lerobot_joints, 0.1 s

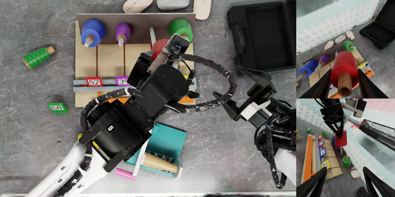R joints -13 98 32 69 -69 -35, 371 -226 186, 55 83 0, 66 -44 61, 83. L joints -47 112 101 -30 -19 -5, 414 -55 220, 73 -28 -63, -46 -88 -14, 58. Camera 278 -4 719, 10 -3 -99, 0 -100 3
{"right_j1.pos": -13.2, "right_j2.pos": 98.5, "right_j3.pos": 32.3, "right_j4.pos": 68.7, "right_j5.pos": -68.9, "right_j6.pos": -34.9, "right_grip.pos": 91, "left_j1.pos": -47.3, "left_j2.pos": 112.3, "left_j3.pos": 101.0, "left_j4.pos": -30.0, "left_j5.pos": -18.6, "left_j6.pos": -5.4, "left_grip.pos": 63}

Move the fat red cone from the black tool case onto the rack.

{"right_j1.pos": -13.2, "right_j2.pos": 98.5, "right_j3.pos": 32.2, "right_j4.pos": 68.8, "right_j5.pos": -69.0, "right_j6.pos": -34.7, "right_grip.pos": 91, "left_j1.pos": -48.9, "left_j2.pos": 114.3, "left_j3.pos": 102.7, "left_j4.pos": -32.0, "left_j5.pos": -30.6, "left_j6.pos": -2.8, "left_grip.pos": 18}
